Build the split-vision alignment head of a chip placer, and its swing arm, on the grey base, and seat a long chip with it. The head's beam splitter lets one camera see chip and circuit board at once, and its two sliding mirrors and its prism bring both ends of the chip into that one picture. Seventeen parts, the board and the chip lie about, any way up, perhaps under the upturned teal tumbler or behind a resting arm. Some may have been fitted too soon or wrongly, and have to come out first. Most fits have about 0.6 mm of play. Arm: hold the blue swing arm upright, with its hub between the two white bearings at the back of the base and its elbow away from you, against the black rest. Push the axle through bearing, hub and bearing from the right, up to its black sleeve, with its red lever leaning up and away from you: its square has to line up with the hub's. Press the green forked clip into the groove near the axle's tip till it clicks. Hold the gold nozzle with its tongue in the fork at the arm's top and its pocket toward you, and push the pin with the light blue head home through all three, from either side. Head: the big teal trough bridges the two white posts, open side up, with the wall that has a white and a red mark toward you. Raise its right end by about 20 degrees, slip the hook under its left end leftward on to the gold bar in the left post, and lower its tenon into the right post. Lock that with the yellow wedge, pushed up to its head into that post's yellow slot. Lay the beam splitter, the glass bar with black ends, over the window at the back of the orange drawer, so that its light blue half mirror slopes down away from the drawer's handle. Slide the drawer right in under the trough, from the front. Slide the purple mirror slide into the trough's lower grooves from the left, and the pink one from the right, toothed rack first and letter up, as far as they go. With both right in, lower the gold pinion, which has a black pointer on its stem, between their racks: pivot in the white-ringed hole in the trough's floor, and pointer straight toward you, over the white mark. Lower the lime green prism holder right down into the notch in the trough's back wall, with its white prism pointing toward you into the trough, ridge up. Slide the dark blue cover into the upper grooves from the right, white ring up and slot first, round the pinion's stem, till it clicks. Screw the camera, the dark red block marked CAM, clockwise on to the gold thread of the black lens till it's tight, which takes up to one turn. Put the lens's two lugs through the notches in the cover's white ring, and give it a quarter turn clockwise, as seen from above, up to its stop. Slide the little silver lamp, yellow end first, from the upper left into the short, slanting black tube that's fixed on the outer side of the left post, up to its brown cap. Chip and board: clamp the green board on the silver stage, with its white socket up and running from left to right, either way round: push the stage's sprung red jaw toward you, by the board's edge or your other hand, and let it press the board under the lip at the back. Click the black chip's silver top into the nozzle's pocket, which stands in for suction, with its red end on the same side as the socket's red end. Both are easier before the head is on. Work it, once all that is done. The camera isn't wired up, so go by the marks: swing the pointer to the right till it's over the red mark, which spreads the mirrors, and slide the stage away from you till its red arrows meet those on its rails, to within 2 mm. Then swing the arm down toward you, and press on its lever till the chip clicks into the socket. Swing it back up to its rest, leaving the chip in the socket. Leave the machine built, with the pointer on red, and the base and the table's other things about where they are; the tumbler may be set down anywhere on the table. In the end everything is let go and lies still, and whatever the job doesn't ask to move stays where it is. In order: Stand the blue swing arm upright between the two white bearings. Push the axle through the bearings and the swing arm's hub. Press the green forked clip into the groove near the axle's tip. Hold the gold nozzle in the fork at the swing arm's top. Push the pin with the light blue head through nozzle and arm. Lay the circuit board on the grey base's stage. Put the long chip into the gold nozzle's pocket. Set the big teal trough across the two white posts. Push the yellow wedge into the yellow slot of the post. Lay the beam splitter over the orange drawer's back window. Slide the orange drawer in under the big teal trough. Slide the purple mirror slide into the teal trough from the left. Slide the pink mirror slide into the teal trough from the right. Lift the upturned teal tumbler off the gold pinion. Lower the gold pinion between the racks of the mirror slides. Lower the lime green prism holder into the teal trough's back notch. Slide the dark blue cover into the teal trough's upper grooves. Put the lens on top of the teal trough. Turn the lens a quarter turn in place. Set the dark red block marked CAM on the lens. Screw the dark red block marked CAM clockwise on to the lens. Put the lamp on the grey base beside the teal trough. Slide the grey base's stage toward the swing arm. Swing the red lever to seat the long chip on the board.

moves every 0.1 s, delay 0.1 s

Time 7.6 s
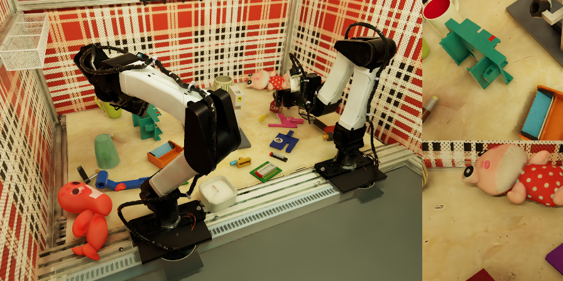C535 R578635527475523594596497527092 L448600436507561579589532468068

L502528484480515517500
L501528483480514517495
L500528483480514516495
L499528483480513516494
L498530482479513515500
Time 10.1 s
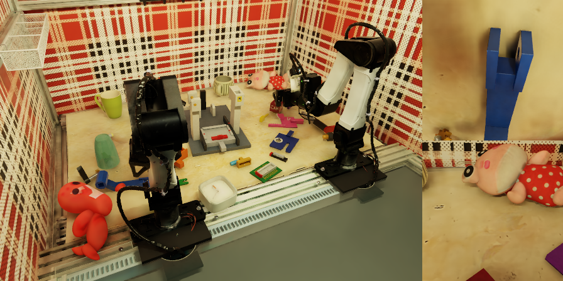C535 R578635527475523594596497527092 L444646418462593498518505402056

L499508489492502504500
L499505490494501502500
L499502491496500501500
L500502492496500500500
L501502491496500500500
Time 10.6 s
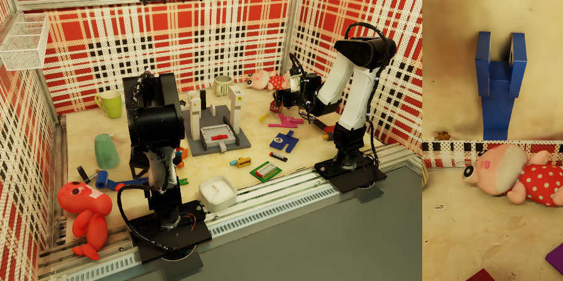C535 R578635527475523594596497527092 L443648417459591496516503401056

L501502491496500500500
L501502491496500500500
L501501493496500500500
L501500495
L501500497
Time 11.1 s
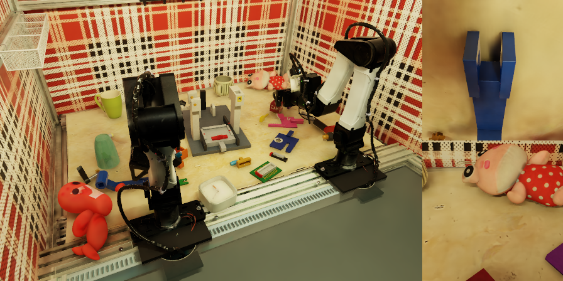C535 R578635527475523594596497527092 L443648415459591494516501401056

hold
hold
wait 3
L498502503
L495504506501500499500
L493509505
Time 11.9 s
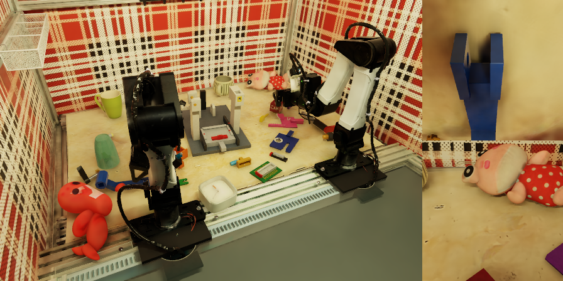C535 R578635527475523594596497527092 L443649415459591491516498401056

L491514505
L491518504
L491521503
L493515505503502499500
L493513506503502499500
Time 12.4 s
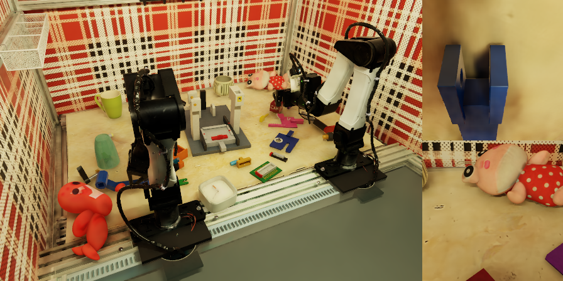C535 R578635527475523594596497527092 L441654414459591490517496402056

L494511507503502499500
L494513505503502499500
L496512503502502499500
L496510504503502499500
L496510504502502499500
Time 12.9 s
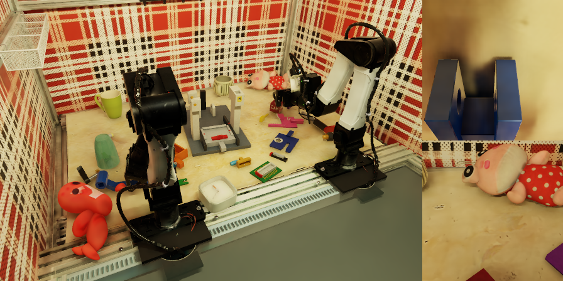C535 R578635527475523594596497527092 L438658414459591491516497401056

L496510504
L497511503
L498508503
L498505503
L499503503
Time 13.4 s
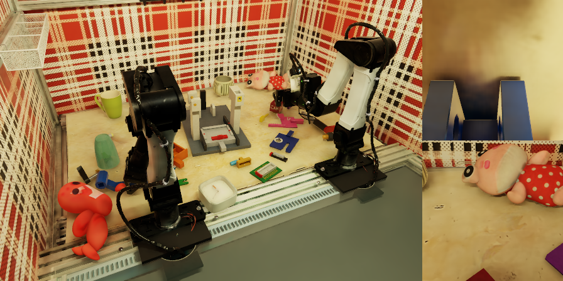C535 R578635527475523594596497527092 L437661414459591491516498401056

L500503503
L500503502
L500503502
L501503501
L501502501
